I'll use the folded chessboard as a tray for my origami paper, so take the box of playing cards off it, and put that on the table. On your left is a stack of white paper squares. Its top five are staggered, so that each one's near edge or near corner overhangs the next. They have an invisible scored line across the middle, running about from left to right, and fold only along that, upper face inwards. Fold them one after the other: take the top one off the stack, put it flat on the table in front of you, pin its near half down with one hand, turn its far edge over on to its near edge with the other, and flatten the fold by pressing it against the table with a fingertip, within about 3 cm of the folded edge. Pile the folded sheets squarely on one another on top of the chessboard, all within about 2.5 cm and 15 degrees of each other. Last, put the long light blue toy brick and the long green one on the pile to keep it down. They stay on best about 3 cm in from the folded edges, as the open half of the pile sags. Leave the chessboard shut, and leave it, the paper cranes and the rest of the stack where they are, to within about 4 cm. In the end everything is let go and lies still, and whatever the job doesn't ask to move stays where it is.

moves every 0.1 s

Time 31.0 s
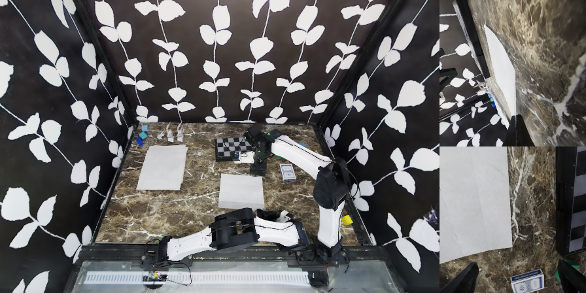C552 R544695368496599514511487599087 L546707323470551580497584446003

R489535490479500498500 L486510499500498506522
R486538492478500498500 L485508490500499507516
R488543489476500498500 L483509481500499507500
R494537486479500498500 L473505480499502506500
R498529487484501498500 L461500485498505505500
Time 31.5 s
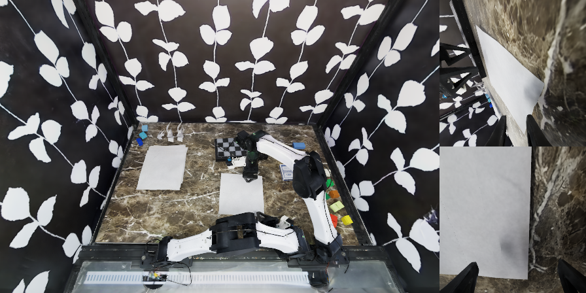C552 R538710367498600492510508599087 L543711318471551581495584445022

R501518490489501499500 L453497504497507502493
R502512493493501499500 L460489520497509494493
R503511495495501499500 L468490531497511490495
R503510496496501499500 L480495527498509493500
R503513496496501499500 L483499527499511494493
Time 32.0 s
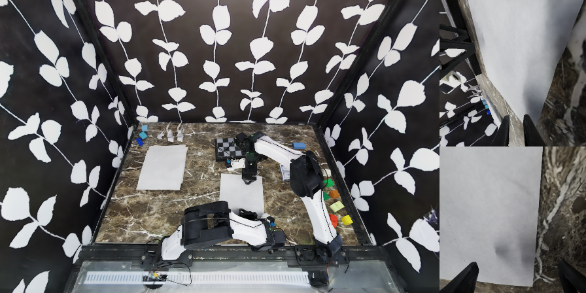C552 R538712366498599488511512599087 L527709324482557580495581441014

R504516495496501499500 L482501527499513494493
R504518494495501499500 L470501530499514495500
R505518494495501498500 L480498526499511495500
R504514495495501498500 L486499525499512493493
R505512495495501498500 L487503523498514493493
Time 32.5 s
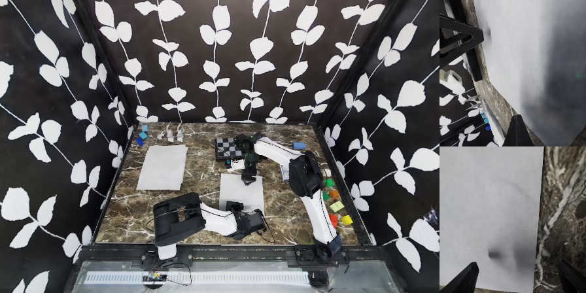C552 R537715366498599488511512599087 L516710333496560580494580440000

R505511494495500498500 L480505521497514494500
R505510495496500499500 L487501517498511495500
R505509495496501499500 L500504510499509496500
R504508495496501499500 L504510506500507497500
R503506496497500499500 L500517503499505499500
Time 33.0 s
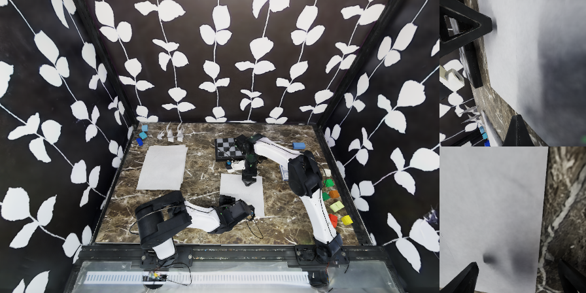C552 R538716366498599486511514598087 L513711339508560580493580440000

R502503496 L496521502499503501500
R501503496 L494520501
R502503496 L494517498
R502503496 L493515495
R501503496 L491515493
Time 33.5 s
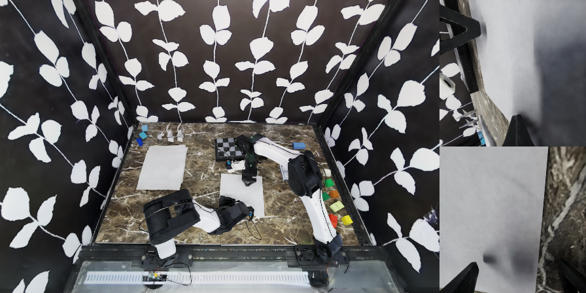C552 R538716366498599486511514598087 L513715340510560580492580441000

R502503496 L491516492
R502503496 L490515493
R502503496 L491512494
R502503496 L490510495
R502503496 L490509495498498502500
